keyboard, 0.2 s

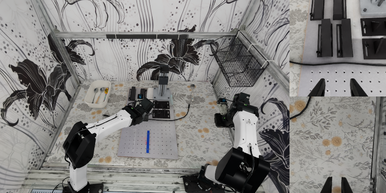R 388 694 398, 1 94 34, 100 0 -5, 12. L -41 735 493, 0 77 63, 100 4 -5, 39. Camera 869, -1 76 65, 100 2 0

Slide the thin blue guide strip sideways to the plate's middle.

R> x1
